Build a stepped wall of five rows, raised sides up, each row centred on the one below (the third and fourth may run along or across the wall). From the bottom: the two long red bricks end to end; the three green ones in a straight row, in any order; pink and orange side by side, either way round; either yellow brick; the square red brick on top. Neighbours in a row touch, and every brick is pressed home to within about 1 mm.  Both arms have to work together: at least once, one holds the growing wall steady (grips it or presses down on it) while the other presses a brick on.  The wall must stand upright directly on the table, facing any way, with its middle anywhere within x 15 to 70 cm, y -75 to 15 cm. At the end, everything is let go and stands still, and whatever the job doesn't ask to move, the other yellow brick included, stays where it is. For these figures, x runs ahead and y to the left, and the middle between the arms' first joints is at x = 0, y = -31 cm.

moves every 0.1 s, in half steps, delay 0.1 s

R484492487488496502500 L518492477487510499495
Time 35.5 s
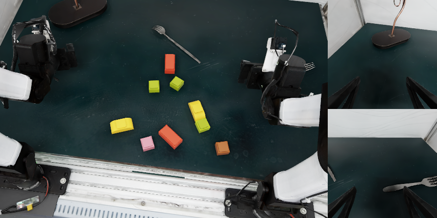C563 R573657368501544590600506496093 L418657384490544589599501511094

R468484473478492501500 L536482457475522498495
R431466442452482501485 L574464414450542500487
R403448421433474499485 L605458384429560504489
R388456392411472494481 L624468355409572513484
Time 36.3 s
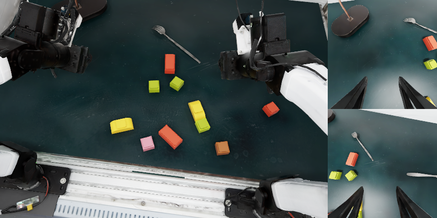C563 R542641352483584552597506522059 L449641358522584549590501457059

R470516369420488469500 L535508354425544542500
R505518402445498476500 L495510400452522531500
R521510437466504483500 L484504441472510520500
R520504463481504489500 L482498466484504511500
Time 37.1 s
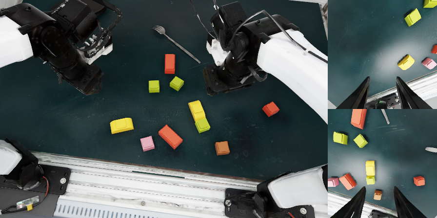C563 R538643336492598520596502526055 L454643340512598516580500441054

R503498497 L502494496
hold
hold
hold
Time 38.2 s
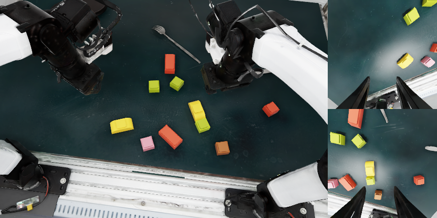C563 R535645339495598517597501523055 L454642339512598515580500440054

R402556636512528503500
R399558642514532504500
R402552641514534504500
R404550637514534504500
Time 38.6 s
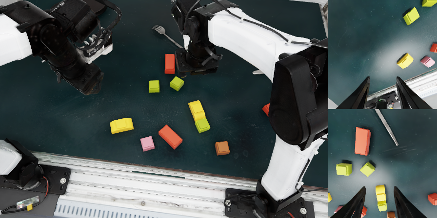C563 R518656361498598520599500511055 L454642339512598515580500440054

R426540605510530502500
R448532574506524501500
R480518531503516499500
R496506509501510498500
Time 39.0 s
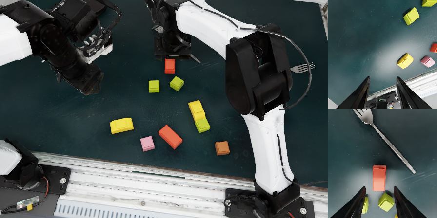C563 R507662377498597526600502499055 L454642339512598515580500440054

R504504495499506497500
R502502496
R502504496
hold
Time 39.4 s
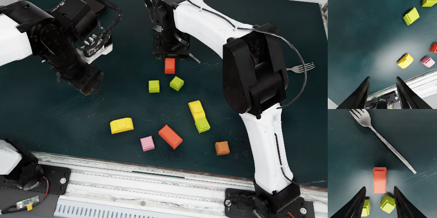C563 R508662377499597525600502496055 L454642340512598515580500440054

hold
hold
hold
hold
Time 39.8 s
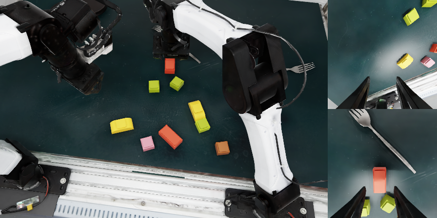C563 R507662377500597526600501496055 L454642340512598515580500440054

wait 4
R500520500
R498536499
R498550499
R498558499
R497548503
R495536507
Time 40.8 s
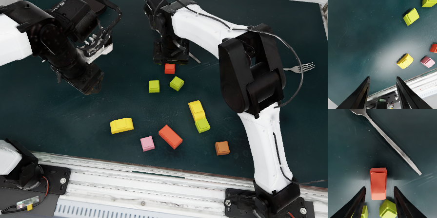C563 R508670375501597524600500496055 L454642340512598515580500440054

R495520507
R495512507
R497508503
R498506504
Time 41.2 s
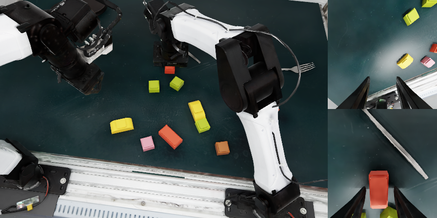C563 R507671376500597525600501496055 L454642340512598515580500440054

R500508500
R500508500
R500506500
hold
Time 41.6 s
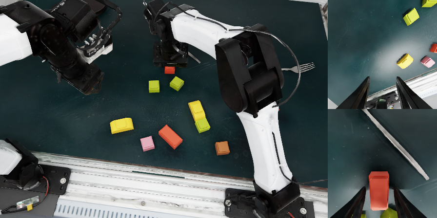C563 R507672376500597525600501496055 L454642340512598515580500440054

R500502500500498500460
R500502500498498499460
R501502498498498499464
R501502498499500497470
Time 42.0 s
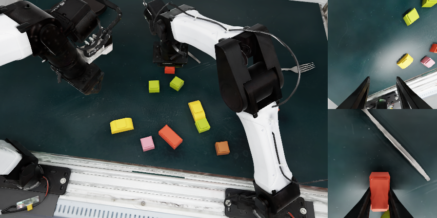C563 R507672377500597526600501497031 L454642340512598515580500440054

R501502498499500497470
R501500498498500499470
R501488498
R501476498
R499460502
R498446504
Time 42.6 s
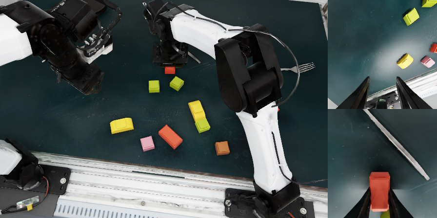C563 R508671376501597524600499497031 L454642340512598515580500440054

R496452505
R498466504
R500476500
R498476504
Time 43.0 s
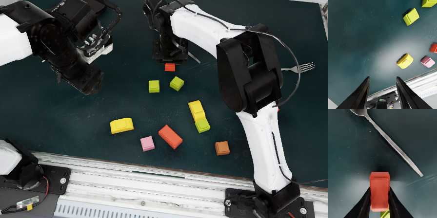C563 R508668376502597523600499497031 L454642340512598515580500440054

R496476505
R495476507506500502490
R496476509506500502490
R495478507506500502490
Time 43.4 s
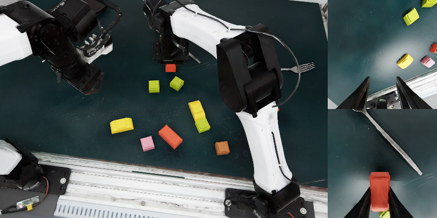C563 R508668376502597523600499497031 L454642340512598515580500440054

R498482506
R499486502
R499488502
R499488502
R499488502
R499488502
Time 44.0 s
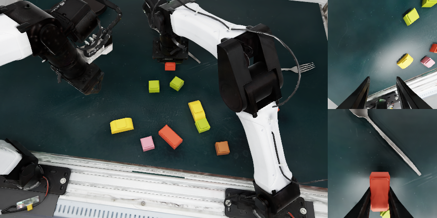C563 R507667376501597524600499497031 L454642340512598515580500440054

R500492500
hold
hold
R501504498
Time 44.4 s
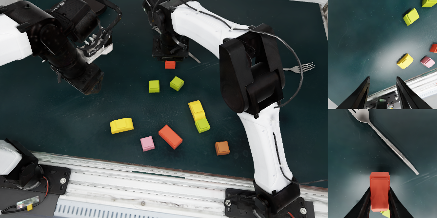C563 R507665377501597525600500497031 L454642340512598515580500440054

R501504498
R500504500
R501504498
R501504498
R501504498
R501504498
R501504498
R505414498514500508490
R510324498528502516490
R552328475526508516490
R594368458520516513490
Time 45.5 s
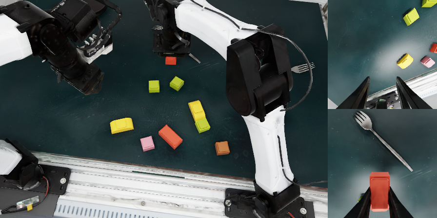C563 R508648375495594534600506497031 L454642340512598515580500440054

R636466437504522502490
R659544436491528496490
R658602438480528491490
R650620436475526491490
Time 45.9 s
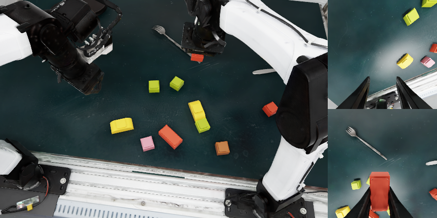C563 R533646362501595532598504483031 L454642340512598515580500440054

R615616456485518495490
R584610471492512499490
R539584495
R510560513509498504490
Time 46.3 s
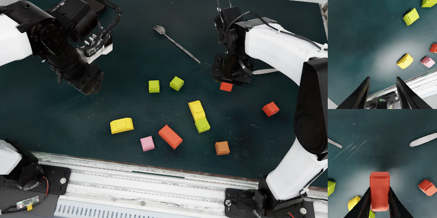C563 R551664352509598520596497471031 L454642340512598515580500440054

R493540525511496505490
R493536521507498505490
R494534513
R498538506
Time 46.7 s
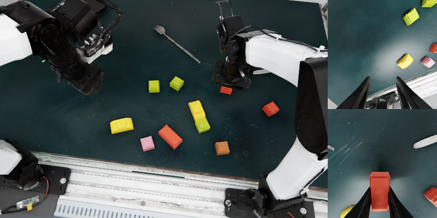C563 R550667355507596527596500472031 L454642340512598515580500440054

R498542499
R499542497493498501490
R500536496493498501490
R500532496495498502490
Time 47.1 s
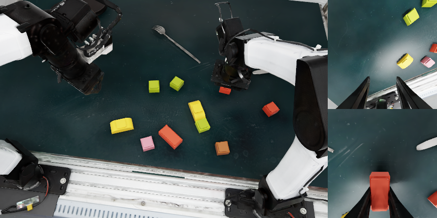C563 R550669356507596527596500472031 L454642340512598515580500440054

R500528496495498502490
R500528496493498501490
R500524496493498501490
R500524496493500501490
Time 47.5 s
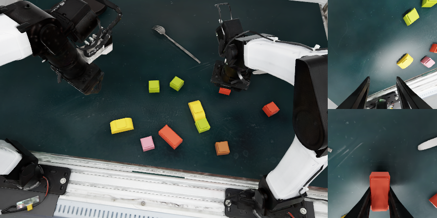C563 R550670356507596527596500472031 L454642340512598515580500440054

R498522495495500502490
R497514497
R496506498
R498504499
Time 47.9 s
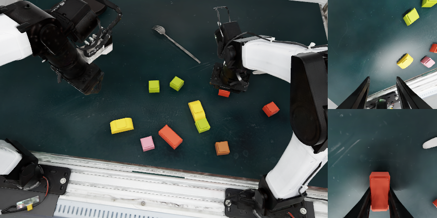C563 R550672355507597525596500473031 L454642340512598515580500440054

R496504498
R498504499
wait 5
R500498500500500500522
R500492500500500500522
R500476500500500500520
R503456499
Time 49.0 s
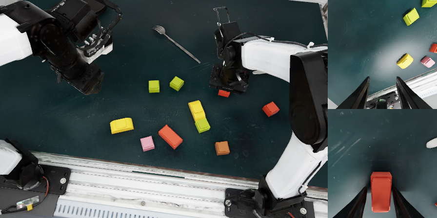C563 R549673355506597524596501473051 L454642340512598515580500440054

R498406499509498500500
R493358501517494501500
R461354470510472502500
R430372435496448500500
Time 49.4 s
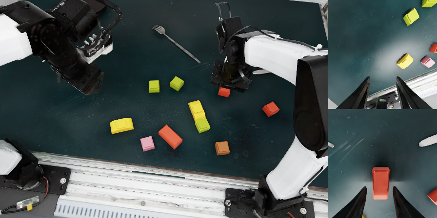C563 R548661355504596528597503475052 L454642340512598515580500440054

R399432391478426495500
R389476365465414491500
R390488356468412488500
R393482360472410490500
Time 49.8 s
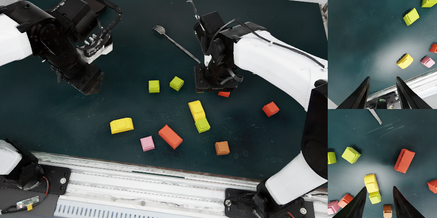C563 R528656338496599515599502516052 L454642340512598515580500440054

R398498364477412488500
R400514369480412487500
R424524399483430488500
R447530427488446488500
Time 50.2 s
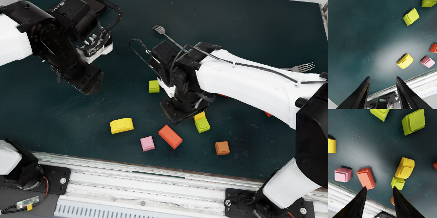C563 R509660317497600502580501560052 L454642340512598515580500440054

R478512464494470493500
R496494489499486497500
R503486499503494499500
R504484500
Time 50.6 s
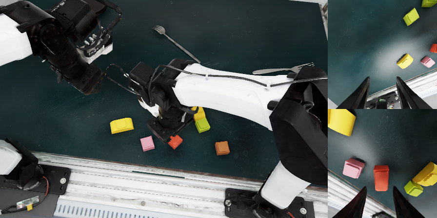C563 R506663312499600498573502568052 L454642340512598515580500440054

R504484500
R506484501
R506484501
R506484501
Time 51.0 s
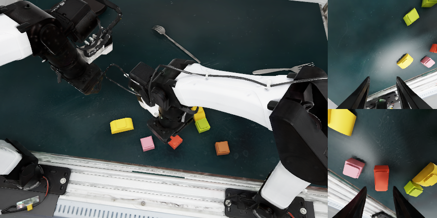C563 R507663312500600498573502569052 L454642340512598515580500440054

R504486502
R500486504
R498488506
R498492506
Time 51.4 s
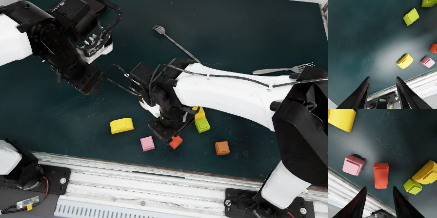C563 R507662312500600498572502569052 L454642340512598515580500440054

R498496504
hold
hold
hold
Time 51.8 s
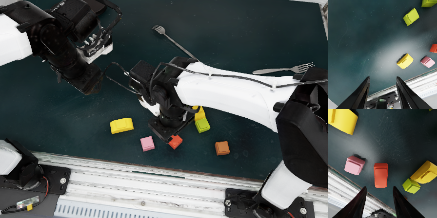C563 R507661312499600499572501569052 L454642340512598515580500440054

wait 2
R502530501
R504558502
R504572500
R506576496
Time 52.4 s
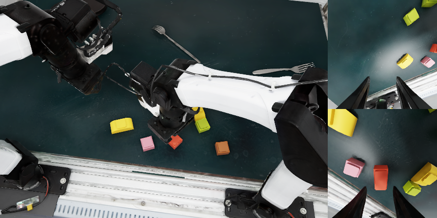C563 R507665312499600500572501569052 L454642340512598515580500440054

R503558499
R500540500
R501528498
R504526495
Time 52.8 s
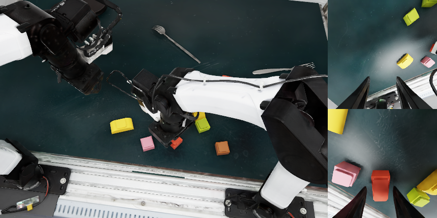C563 R506669313497600500572502569052 L454642340512598515580500440054

R507526494
R509526493496500494500
R509522493495500496500
R507514494
